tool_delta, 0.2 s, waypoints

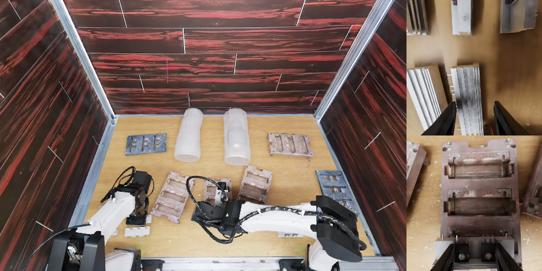R 52 812 289, -5 86 50, 100 7 -1, 44. L -255 860 288, -17 98 6, 1 -6 100, 41. Camera 890, 0 78 63, 100 1 0

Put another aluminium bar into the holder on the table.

R499500502500499500456 L500493507503500501500
